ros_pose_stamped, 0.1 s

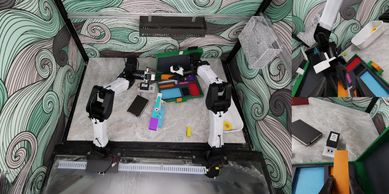R 483 -84 139, 6 88 -46, 97 6 23, 24. L 406 -13 231, -3 -100 -8, -74 8 -67, 45. Camera -159 45 956, 50 3 -86, 3 -100 -1
right_pose: {position: {x: 0.4834, y: -0.0837, z: 0.1386}, orientation: {x: -0.542, y: -0.662, z: -0.422, w: 0.300}}
right_gripper: {position: 0.0238}
left_pose: {position: {x: 0.4058, y: -0.0127, z: 0.2315}, orientation: {x: 0.287, y: -0.677, z: 0.616, w: 0.282}}
left_gripper: {position: 0.0449}

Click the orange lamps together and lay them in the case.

right_pose: {position: {x: 0.4798, y: -0.0757, z: 0.1016}, orientation: {x: -0.487, y: -0.713, z: -0.430, w: 0.265}}
right_gripper: {position: 0.0112}
left_pose: {position: {x: 0.4056, y: -0.0127, z: 0.2315}, orientation: {x: 0.287, y: -0.677, z: 0.616, w: 0.282}}
left_gripper: {position: 0.0457}
